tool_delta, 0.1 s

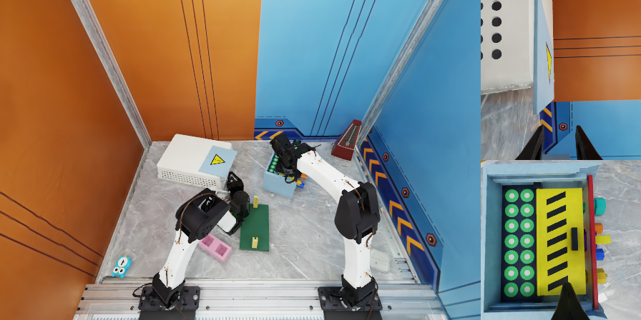R 205 751 569, 20 87 45, 93 -2 -38, 0. L -43 793 569, -25 1 97, 3 -100 1, 34. Camera 900, 0 77 64, 100 0 0

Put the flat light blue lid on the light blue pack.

R500500500500500500500 L502492493499501498501
